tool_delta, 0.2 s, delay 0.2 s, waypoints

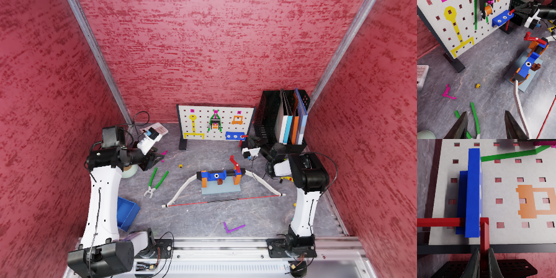R 245 744 625, -59 -1 81, 0 -100 -2, 9. L -194 584 399, 54 64 55, 71 1 -71, 44. Camera 879, 1 77 63, 100 -2 0

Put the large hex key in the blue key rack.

R500502500499500500513 L500500501500500500499
